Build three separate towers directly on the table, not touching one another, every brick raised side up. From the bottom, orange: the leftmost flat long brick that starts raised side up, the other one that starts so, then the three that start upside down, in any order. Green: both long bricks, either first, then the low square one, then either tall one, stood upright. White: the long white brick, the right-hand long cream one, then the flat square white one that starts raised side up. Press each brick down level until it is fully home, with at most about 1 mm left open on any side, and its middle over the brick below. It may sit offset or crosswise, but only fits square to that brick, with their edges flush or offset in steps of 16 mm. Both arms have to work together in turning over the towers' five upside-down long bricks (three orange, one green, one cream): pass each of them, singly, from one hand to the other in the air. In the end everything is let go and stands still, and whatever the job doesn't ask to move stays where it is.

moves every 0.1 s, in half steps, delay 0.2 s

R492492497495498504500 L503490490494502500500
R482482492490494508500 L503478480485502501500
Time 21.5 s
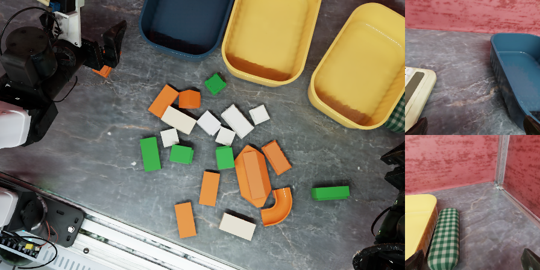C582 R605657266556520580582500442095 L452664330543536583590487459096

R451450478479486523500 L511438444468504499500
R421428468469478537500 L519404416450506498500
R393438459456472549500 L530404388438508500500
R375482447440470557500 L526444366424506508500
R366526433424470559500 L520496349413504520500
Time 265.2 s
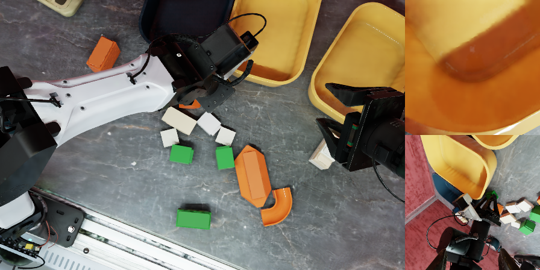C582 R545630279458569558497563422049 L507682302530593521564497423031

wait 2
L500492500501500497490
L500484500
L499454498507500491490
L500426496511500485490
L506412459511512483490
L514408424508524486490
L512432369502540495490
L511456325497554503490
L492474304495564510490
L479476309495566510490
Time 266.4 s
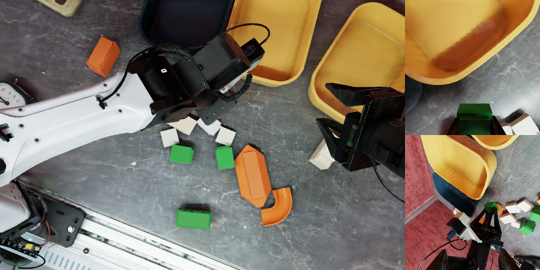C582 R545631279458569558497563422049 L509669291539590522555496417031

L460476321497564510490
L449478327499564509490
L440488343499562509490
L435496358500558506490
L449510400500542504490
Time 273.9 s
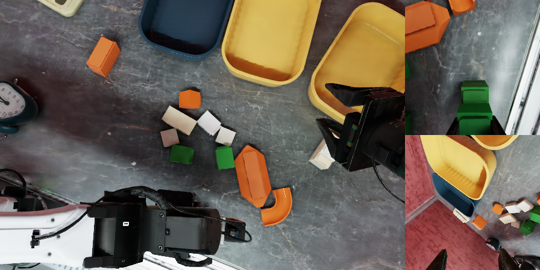C582 R545631279458570558497563422049 L497671234536593494492497400031

L498510501
L496512501501502502490
L496512500
L489518500500502506490
L481526501502500510490
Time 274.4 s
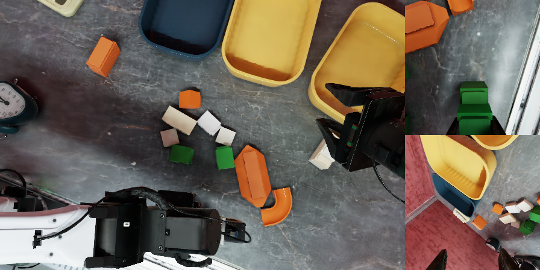C582 R545631279458570558497563422049 L497672234537593494492497400031

L477528502502500512490
L475530503501502513490
L475528501500502511490
L475528501500502511490
L474528504499500509490
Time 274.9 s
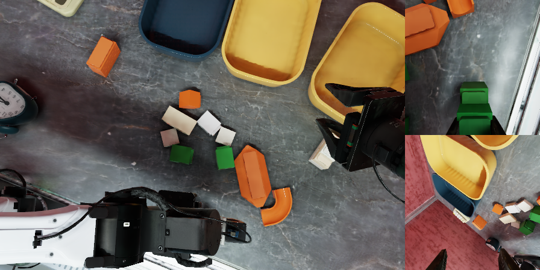C582 R545631279458570558497563422049 L498672234537593494492497400031

L472528504499500509490
L471530502501500513490
L473530502503502518490
L473530502504502522490
L473530502507500523490
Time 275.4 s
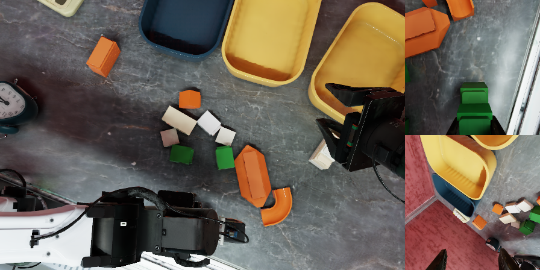C582 R545631279458570558497563422049 L498672234540592494491497400031

L475522503505500518490
L479510501502500512490
L484504502498500507490
L488498502499500503490
L488498502
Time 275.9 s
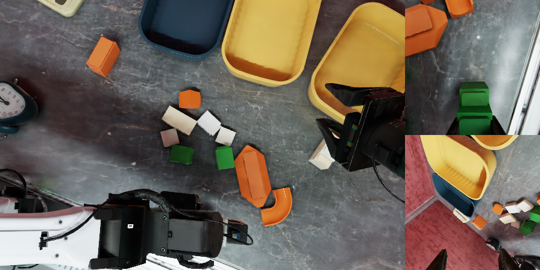C582 R545631279458570558497563422049 L498673234537593495491498400031

L489498504
L489498504
L489498504
L489498504
L489498504
L488500502
L490500502
L494498500
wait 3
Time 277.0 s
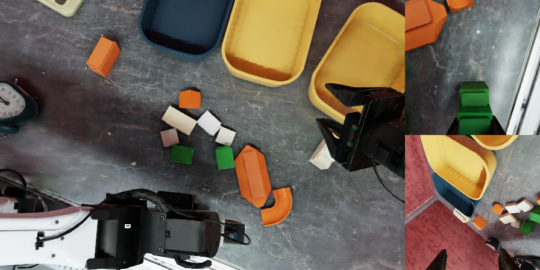C582 R545631279458570558497563422049 L497673234536593495491498400031

hold
L502498499500502500519
L500496500500502500519
L500496500500502500518
L500494500
L503486501498500494500
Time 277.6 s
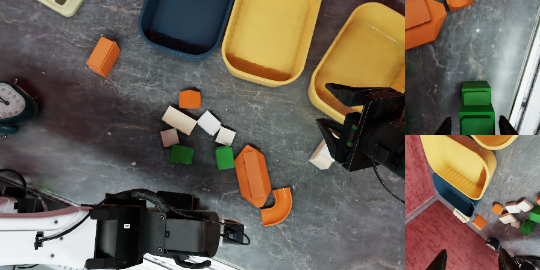C582 R545631279458570558497563422049 L497673234535593495491498400048

L504476500498500490500
L505450502497496482500
L504432505497494475500
L494436524491472486500
L488450541482450498500
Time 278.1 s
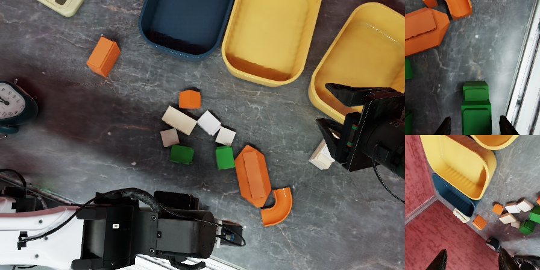C582 R545631279458570558497563422049 L497667234541591494490498400049

L483476562472420517500
L486484571464400524500
L487498578461388526509
L483514579459380528509
L479532579461376528505
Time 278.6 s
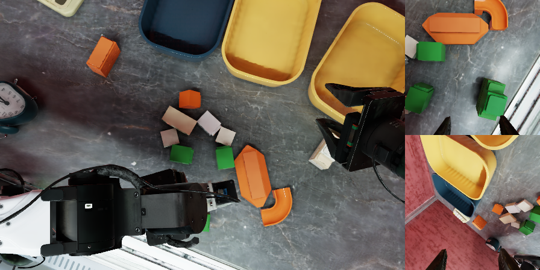C582 R545631279458570558497563422049 L495658244542591499528486405051

L482538577463374527500
L486542571468380523500
L489544566473388519500
L494534545482418513500
L500522528488444509500
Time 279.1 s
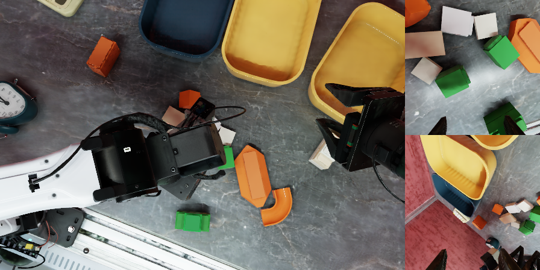C582 R545631279458570558497563422049 L492665260525597504586480454058

L503510514493468505500
L505504509496480501500
L503502507499488503500
L502504506499492503500
L502504506499494503500
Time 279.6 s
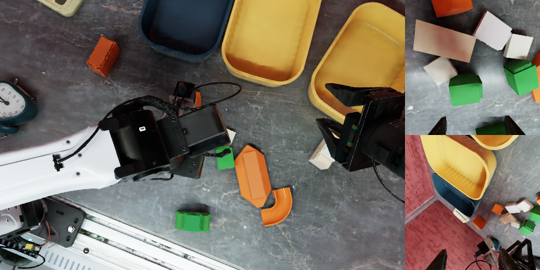C582 R545631279458570558497563422049 L491668264520598504596481481058

L503504507499494503500
L504502505
L501502504
hold
hold
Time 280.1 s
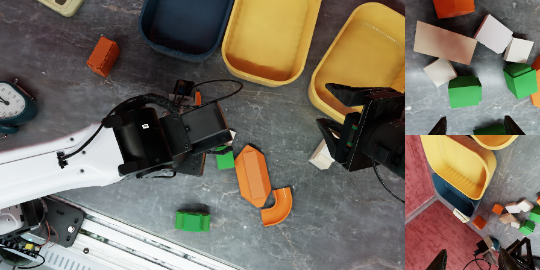C582 R545631279458570558497563422049 L492668264520598504597481484058

hold
L496502501
L495502504501498504500
L493508505
L492512507501498508500
L494534507499498513500
L495554504495498521500
L495562504494500524500
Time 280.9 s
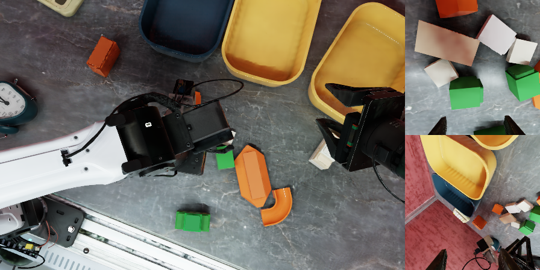C582 R545631279458570558497563422049 L492669265518598503597483485058

L495560504495500521500
L497536503499500513500
L498516505500500506500
L502502506
L502498506
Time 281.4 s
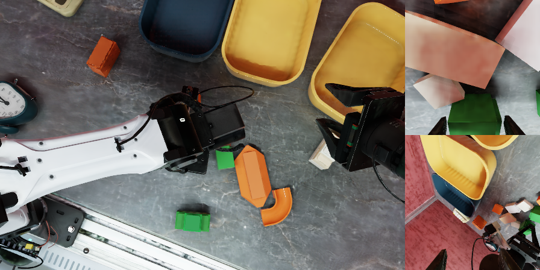C582 R545631279458570558497563422049 L491680264504600498599496486058

L500500504
L497502503
L497502503
L497502503
hold
hold
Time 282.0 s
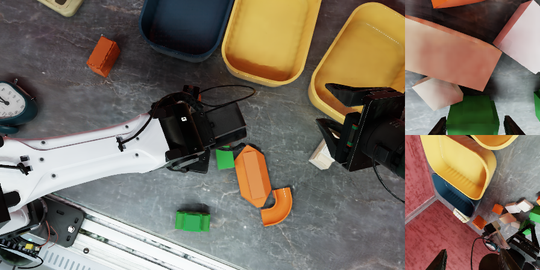C582 R545631279458570558497563422049 L491680265504600498599496486058

hold
hold
L499502498500500500460
L499502498500500500460
L499502498500500500460
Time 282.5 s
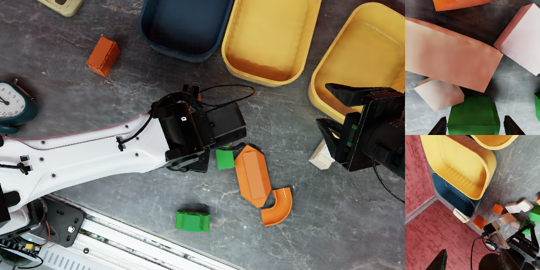C582 R545631279458570558497563422049 L491680265504600499599496486050

L497502499501500502460
L497500497500500500460
L499496496
L498484494502500495490
L497474493503500490490
L499450492506500481490
L502426495511500472490
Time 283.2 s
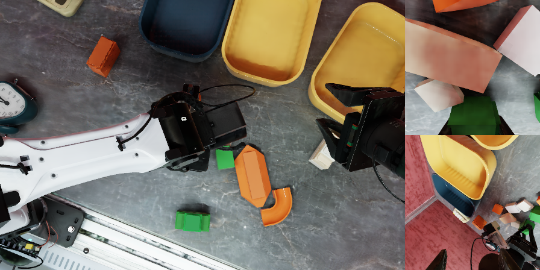C582 R545631279458570558497563422049 L491680265504600499599496486042

R494500500500498500500 L522398517521500447490
R490500502 L533386537528500432490
R450500510502488499500 L548376563541500412490
R412498516502478499500 L560370586552502399490
R364496526502466499500 L567362597565502394490
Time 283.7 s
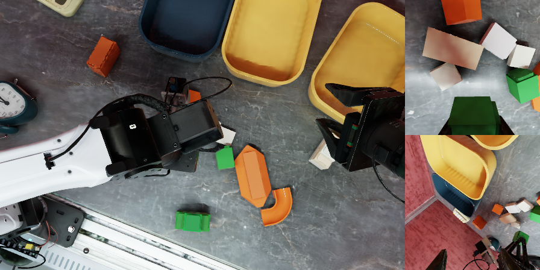C582 R545631279458570558497563422049 L491666267528596509595474486042

R342484534504464500500 L574348600575504393490
R351478535505466502500 L573348592576502401490
R368480529506470504500 L566346584575502410490
R419482522506484504500 L550376558556502434490
R454484515503492503500 L535404536539502455490
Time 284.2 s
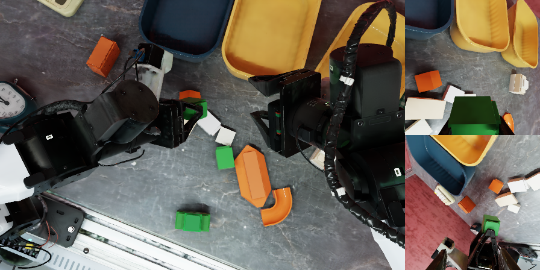C582 R520633282447572545516561422049 L495652282567565536574437475043

R481484512 L523424517527504470490
R490482512 L516442509520504480490
R492488507 L511456507515504484490
R493490505 L508460505512504487490
R493488505 L508464503510502488490
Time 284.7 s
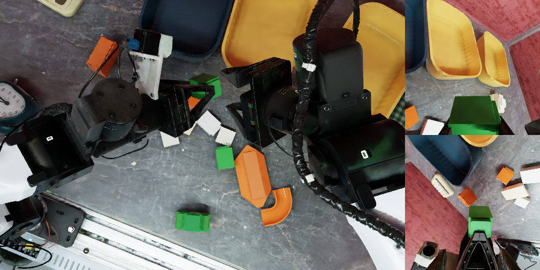C582 R510632285443571542522562425049 L500643289579541546559428463042

R493488505 L509464501510504488490
R493490505 L508468499509504490490
R494496502 L506474498507504491490
L503482497504502494490
L501492497
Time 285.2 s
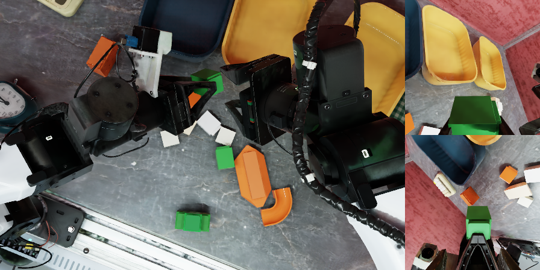C582 R509631285442570542521563425049 L501640290580536548556428460042

hold
hold
L501504497
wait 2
R498500501
R497502503503498501500
R484514515504498500500
R473528525506498500500
R466540530506498500500
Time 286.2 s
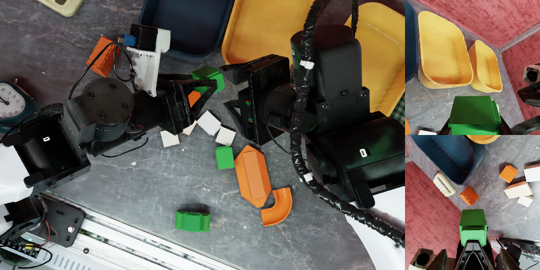C582 R509631285442570542521563425049 L501638290581533548555427458042

R466544530
R482534520
R493526511500502500500
R502514506
R503512503
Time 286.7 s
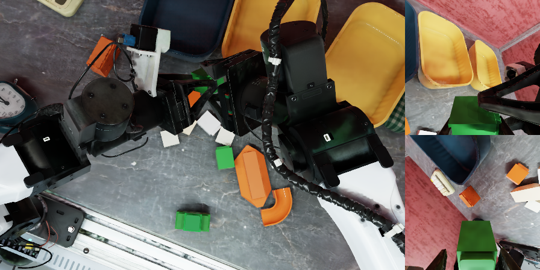C582 R502637289441569542523564427049 L501638290581533548555427458042

R503510503
R503510503
R503510503
R503510503
R505510502
R504510500
R504508500
R503504501
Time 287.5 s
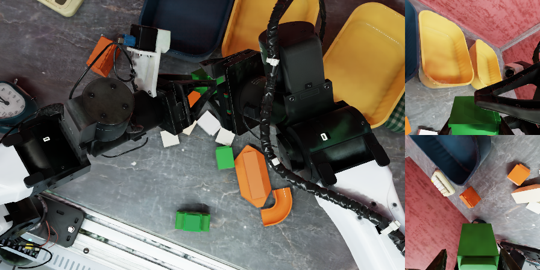C582 R502637289441569542522564427049 L501638290581534548555427459042

hold
hold
hold
R500500500500500500460
R500500500500500500460
R500498500500500500469
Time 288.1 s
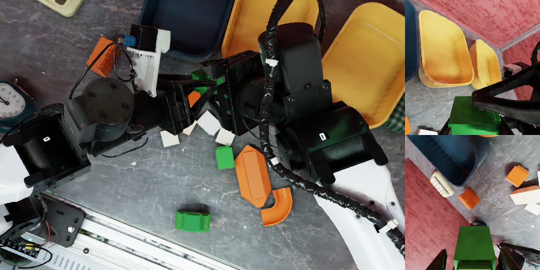C582 R502638289441569542522564426040 L501638290581534548555427459042

R500498500502500499470
R500498500502500499470 L500500500500500500517
L500500500500500500517
L500500500500500500516
L503492497
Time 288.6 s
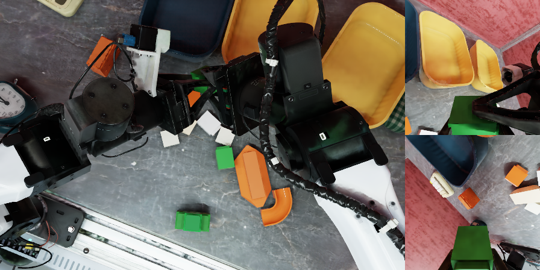C582 R503638289441569542522563426031 L501638290581534548555427459043

L503494497
R497498497 L504494499
R497498497 L502494499
R497496499 L502494499
R497496499 L494492496
R499496498 L486492490500502500500
R500496500 L461484481501500502500
L435482469500498504500
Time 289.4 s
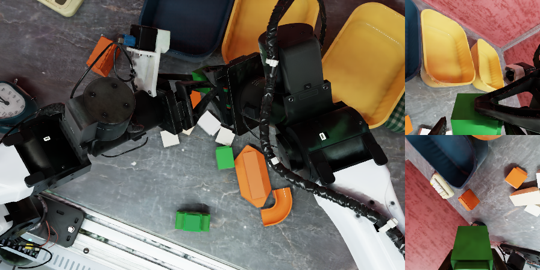C582 R503639290442569542522563426031 L501639290581534548555427459058

R499498498 L415474496498486507500
R499498496 L405478525493476511500
R491508469497490486490 L409482560492468514500
R481516445492480473490 L418472576492464512500
R474532397489460453490 L446474555495476508500
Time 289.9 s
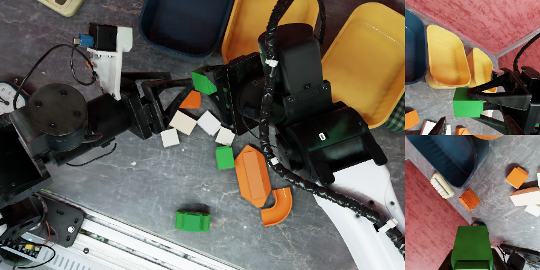C582 R503639289442570542523564426031 L490629289579530554555426461058

R472536363487444438490 L466484530498486505500
R485542343488430428490 L485504510496494506500
R501546333488422423490 L489512504496496506500
R528548336491414420490 L489508506498496505500
R543550338491410420490 L489506506
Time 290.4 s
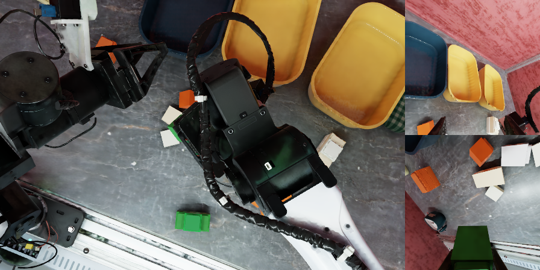C582 R493645268455587521562547437031 L482623297571532563560427469058

R555552357491414426490 L489506506
R561558372492420433490 L489506506
R550554413493446453490 L491504505
R534542449498466471490 L495500504
R524524478499486485490
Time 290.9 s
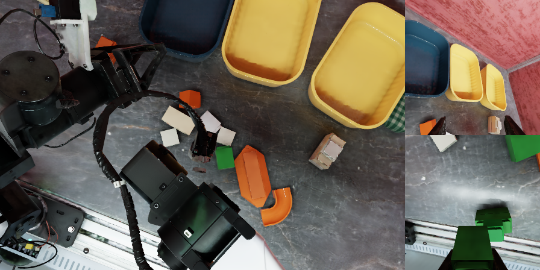C582 R493654242485599502597515479031 L481624298570533563561427470058

R517514489501494491490 L501496502
R515506494500498494490
R514500492500500494490
R513498495
R514498492500502494490
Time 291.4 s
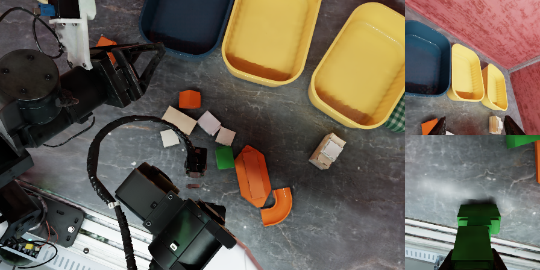C582 R496661236495600499600505494031 L481624298570534563562427470058

R515496494500502494490
R515496494498502494490
R514496492
R512496493
R509496495
R507496497
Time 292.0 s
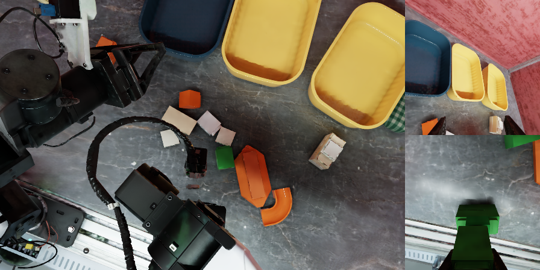C582 R496661236497600499600503495031 L481624298570534563562428470058

R504496499
hold
hold
hold
hold
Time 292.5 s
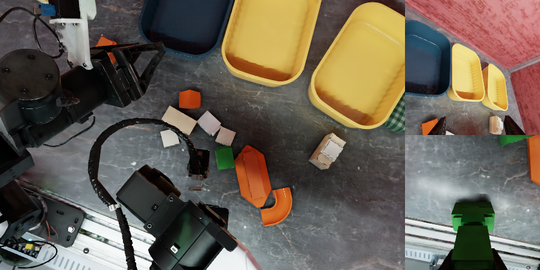C582 R497660235498600498600502494031 L481624298570534563562428470058

R499500498
R500500494
R500502489
R501506487
R498510490
R496514495
R491514499
R490514502
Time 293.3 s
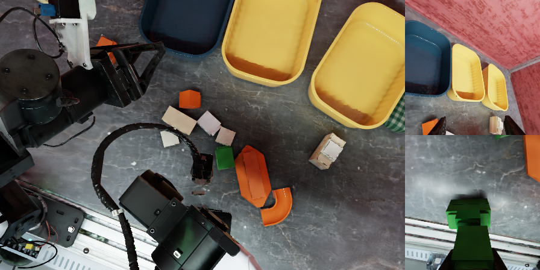C582 R499661233499600498600501493031 L481624298569534563562428471058

R488508502
R490506502
R490506502
R492506501
R492504501
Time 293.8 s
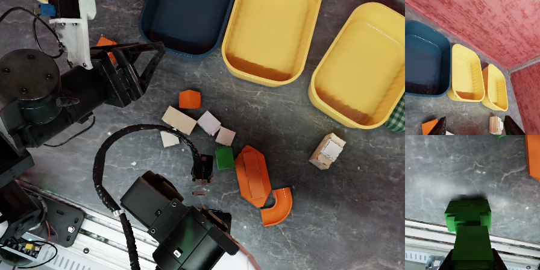C582 R499662233499600498600501493031 L481624298569534563562428470058

R492504501
R494502502
hold
hold
hold
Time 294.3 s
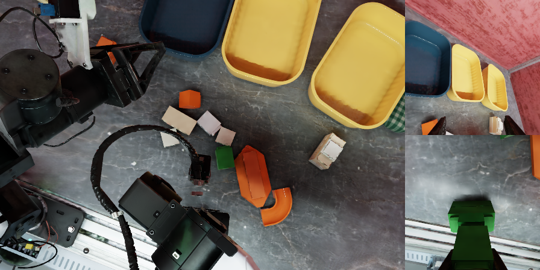C582 R498663233498600499600502494031 L481624298570534563562428470058

hold
R499502498
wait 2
R499502498
R499504498
R499508498
R499512498
R499514498
R501514497
R501516497
R503522497499498498490
R505528496497498497490
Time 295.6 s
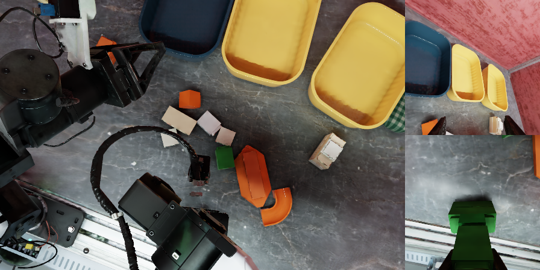C582 R498663233498600499600502494031 L481624298570534563562428470058

R505530496496498495490
R504530494496498495490
R506526493497500493490
R506522493497500493490
R506522493499500492490
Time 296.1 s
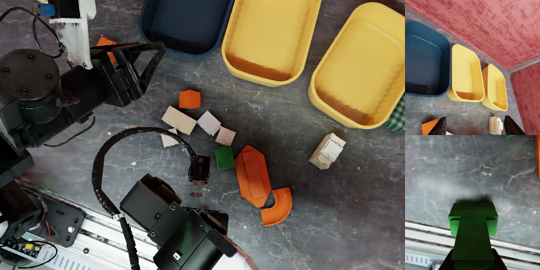C582 R497664233497600500600503494031 L481624298570534563562428470058

R506522493499500492490
R506522493495500493490
R507522495492500497490
R507522497489500500490
R507522497487500501490
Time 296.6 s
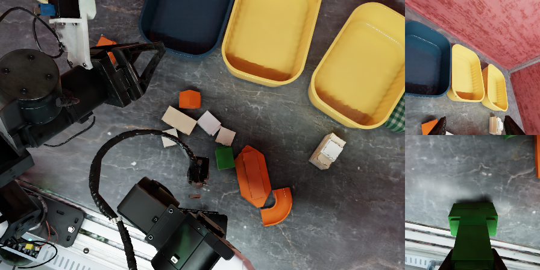C582 R497664233498600501600502494031 L481624298570534563562428470058

R505516496489498500490
R503512497493498498490
R501506497497498497490
R501502497499498498490
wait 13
R501500497497500499520
R501498497497500497520
R501496497497500499518
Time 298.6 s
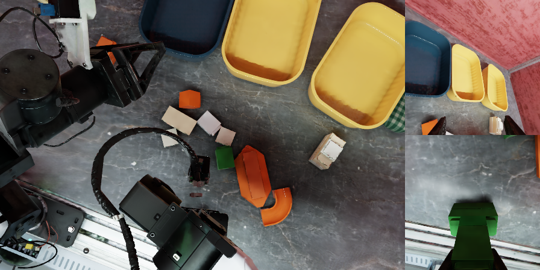C582 R497664233497600500600503494031 L481624298570534563562428470058

R498488501
R495472504505500507500
R493464505508500510500
R492432507514500520500
R490400508522500530500
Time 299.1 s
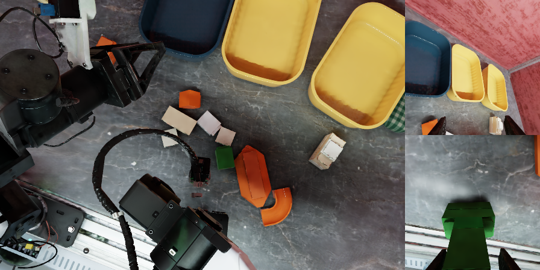C582 R498666232500600497600500494049 L481624298570534563562428470058

R490362508531500542500
R489342506537500546500
R491368505529500538500
R492400507524500529500
R492440507513500518500
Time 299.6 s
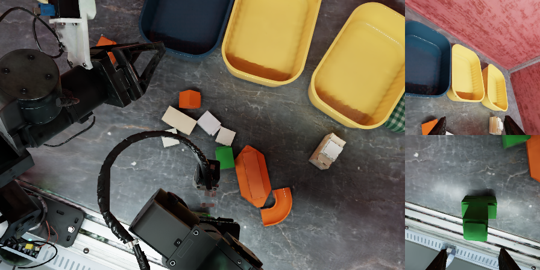C582 R498650232483598510598517495049 L481624298570534563562428470058

R494462507509500512500
R494466507508500510500
R492466507509500512500
R490466508509500512500
R490464508509500512500
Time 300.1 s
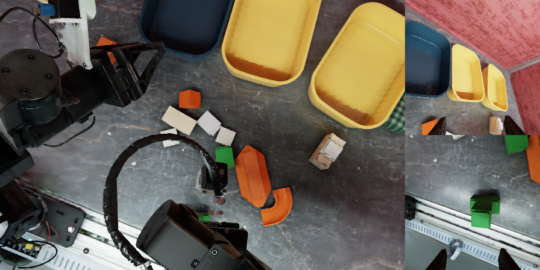C582 R498644232478597514597523496049 L481624298570534563562428470058

R491466505509500512500
R495474504507500508500
R496486501504500505500
R497496503
R497502503
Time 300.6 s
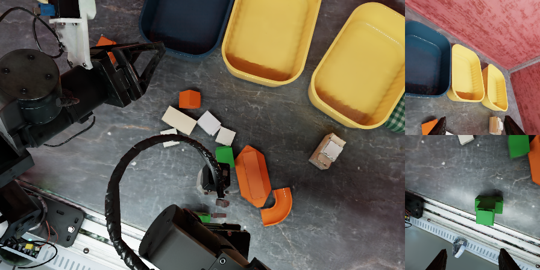C582 R498640233474595517596527497049 L481624298570534563562428470058

R499504503
R497504503
R497504503
R498504501
hold
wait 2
